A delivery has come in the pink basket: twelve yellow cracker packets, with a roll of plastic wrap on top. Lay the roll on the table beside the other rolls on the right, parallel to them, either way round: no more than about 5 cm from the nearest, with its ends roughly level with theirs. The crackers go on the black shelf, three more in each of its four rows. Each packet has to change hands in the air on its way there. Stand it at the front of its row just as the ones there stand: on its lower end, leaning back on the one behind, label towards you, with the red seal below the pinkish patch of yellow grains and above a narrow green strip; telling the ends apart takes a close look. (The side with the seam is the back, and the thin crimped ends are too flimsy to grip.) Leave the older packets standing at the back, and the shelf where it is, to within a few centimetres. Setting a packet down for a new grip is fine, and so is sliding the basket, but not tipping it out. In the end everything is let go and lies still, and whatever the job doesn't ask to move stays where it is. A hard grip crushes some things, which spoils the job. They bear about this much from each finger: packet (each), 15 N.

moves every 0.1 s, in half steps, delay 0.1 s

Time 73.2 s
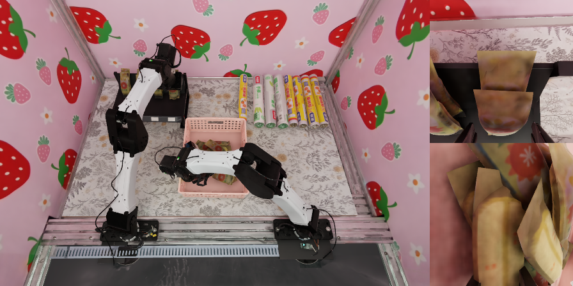C559 R496718351534581547582450527031 L454690439500585553600501497052

hold
hold
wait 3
R495482491 L501488490
R490464483 L500474484
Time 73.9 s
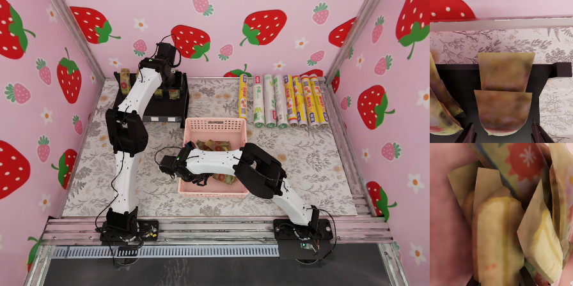C559 R496718351534581547582450527031 L454690439500585553600501497052

R482440474 L501458476500500500512
R479422466498500502500 L500440470502500498512
R474418475496492515500 L496418458505502493507
R476420489493486523500 L495394448509502489500
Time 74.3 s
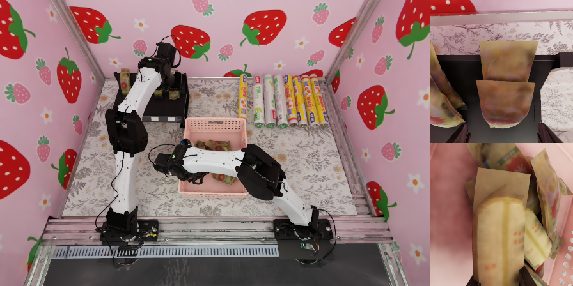C559 R491710349531582549583452528031 L453689436500586550600502497063

R477428509490478534500 L491400449515506478500
R469438526491474541500 L490426453518508469500
R465456537490470546500 L483462464517510461500
R455466538490468548500 L485476482522512457500
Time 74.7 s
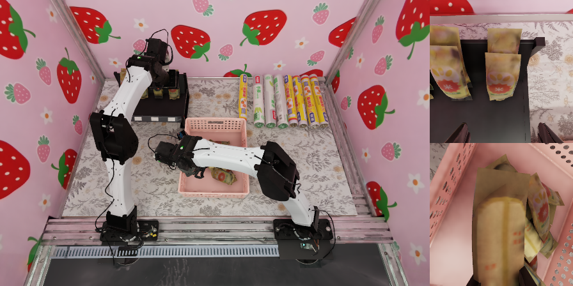C559 R489699350514587548587467536031 L452679427509584553600493495064

R444468536490464550500 L492476487526516454500
R436464535493462551500 L500468484530518452500
R434460535493462555500 L506454481534518451500
R434460535494462557500 L505448477536518451500
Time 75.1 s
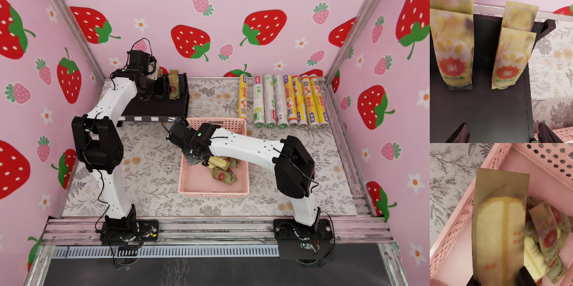C559 R485695357490590543586487549031 L447683422527579555596473492064

R434460535494460557500 L506448471536518451500
R430458534494460559500 L503452465536518451500
R428456532496460561500 L502454457534518451500
R429454530496460561500 L504452451534518451500
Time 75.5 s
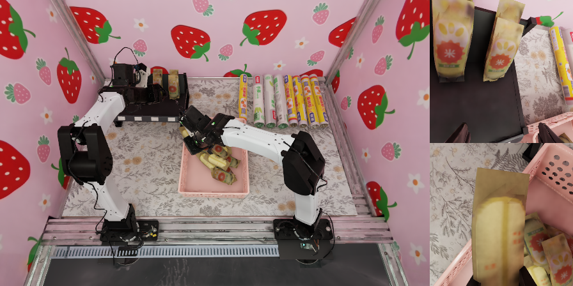C559 R480692365461586533578511561031 L444683415548564560586452482064

R429452530498458563500 L503450445534520451500
R429452530499458565500 L504450437534520451500
R431460529498458563500 L503450429534520451500
R433472527496458561500 L502452423532520451500
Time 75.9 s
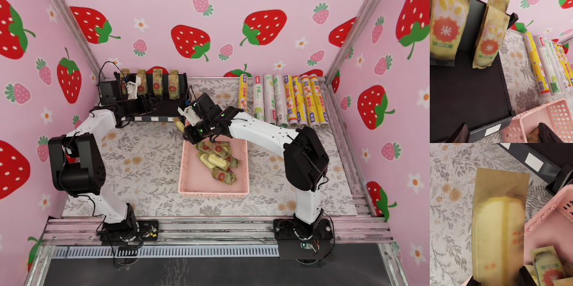C559 R475688371439575525565530570031 L442683407562548562574437475064

R433486525494458559500 L501452417532522453500
R436490523494458557500 L501452417532522455500
R445484513498466547500 L506452437528518466500
R449472513502468546500 L508452442527518472500
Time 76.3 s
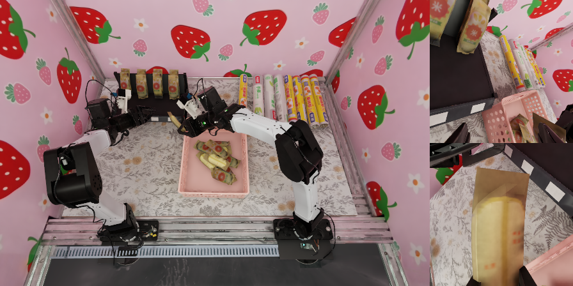C559 R468690378420559510545549575031 L439683395574525562554423466064

R451460513504470544500 L507452447527516476500
R454460516504472544500 L504462443523514477500
R466470515503478536500 L504466453520512483500
R471478512502478532500 L515466464518512485500
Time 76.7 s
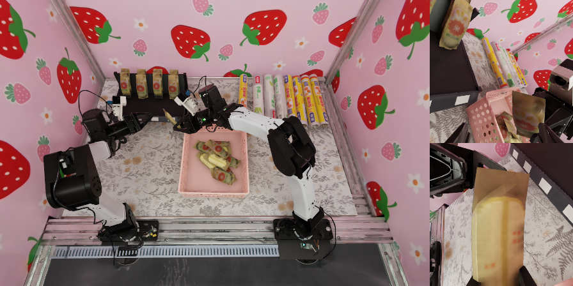C559 R464687380412547503531554578031 L439681389578513561545420459064

R471480510500478532500 L522470471519510487500
R471478512500480532500 L525480473514510486500
R477482507501484526500 L519488477509508489500
R480482503501486522500 L522488485507506493500
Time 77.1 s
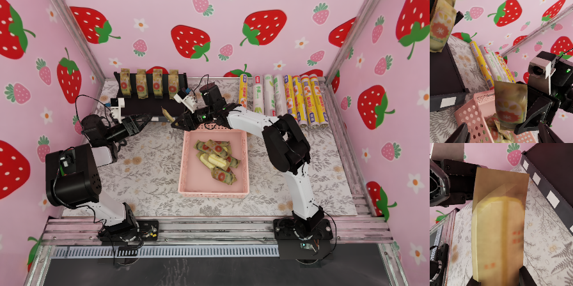C559 R462687382407538497521558579031 L440678387580504559538420454064

R482482502503486520500 L525488489508506497500
R482482504503486520500 L525494493506504497500
R487488506502488518500 L522500495
R490492503502490514500 L514502496
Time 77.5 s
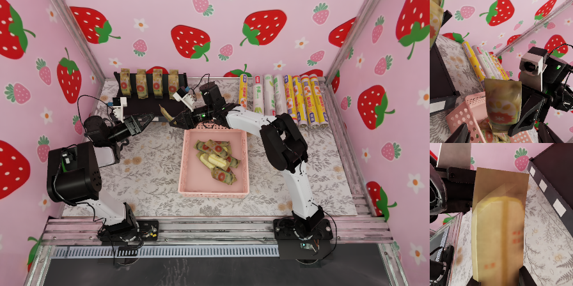C559 R460686383406532494515559579031 L443676386582501557535421450064

R492494499502492512500 L509502493
R492492499501492510500 L505502493
R492494499503492510500 L505502493
R492496499503492510500 L505504491
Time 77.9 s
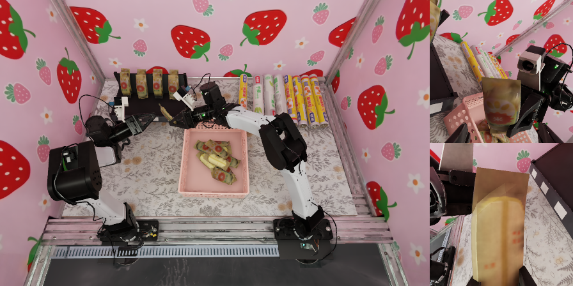C559 R460685383405530492513560579031 L444676387582500557535421449064

R494498499501494508500 L505504491
R496498501 L505504493
R498496500 L503500496
R498494502
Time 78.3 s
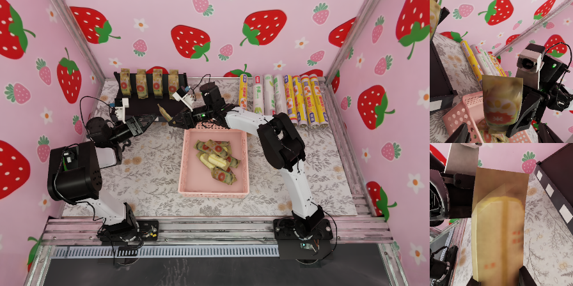C559 R459685383404527490508560580031 L444677386582500557535421450064

hold
hold
R500504500
R502506500
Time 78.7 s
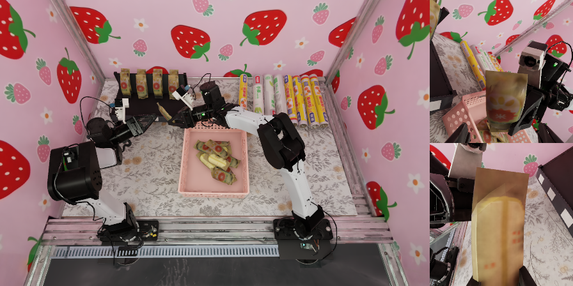C559 R459685384404526489508560580030 L445677386582500557535421449064

R502506500
R502506500
R502506500
R502506500
R502506500
R502506500
R500506498
R500506498
R500506498
R500506500
R500506500
R500506500
R500504500
R502504500
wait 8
L514500512504502499500
L525500521508502501500
L525500523510502501500
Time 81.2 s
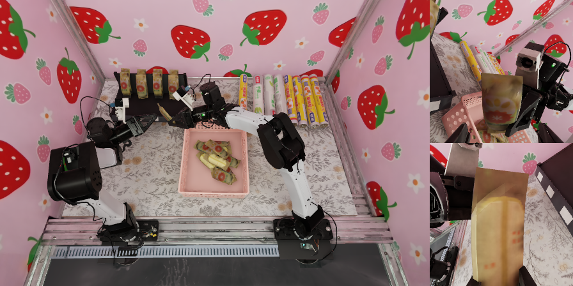C559 R459685383404527490508560580030 L446677386583500556534421449064

L522500529508498499500
L514492532508496499500
L516488532508496499500
L514490530508498499500
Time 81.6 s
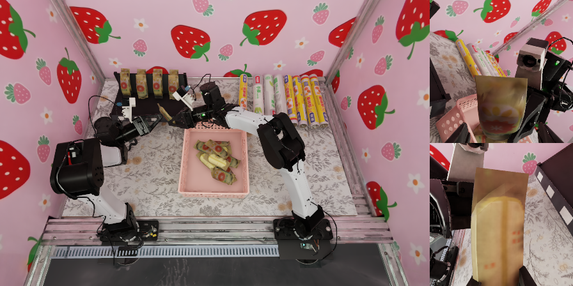C559 R459685383404527490508560580030 L450678388584499555534422447064

L507494525506498499500
L505496524504496499495
L507494523504496499495
L511494525504498499495
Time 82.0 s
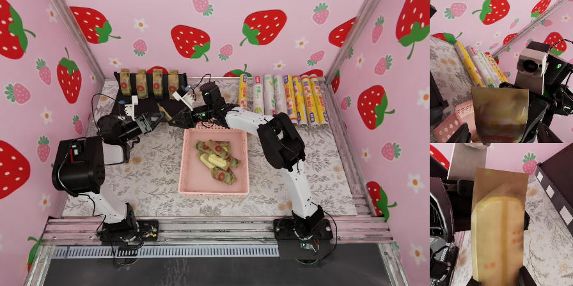C559 R459685383404527490508560580030 L452677390583498555534423446060

L511496525502498500495
L507498523502498500495
L503502520500498500495
L500504516500498500495
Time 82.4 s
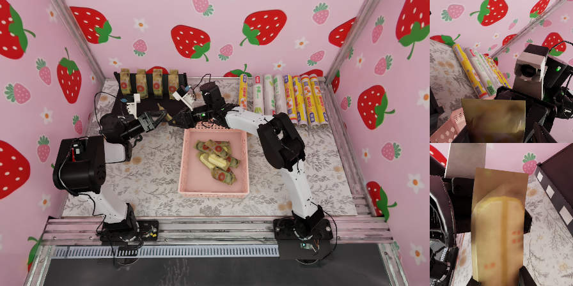C559 R459685384404527490508560580030 L454676391583497555534424445054

L498504516500498500495
L500504514500498500495
L500504514500498500495
L500504512500500500495
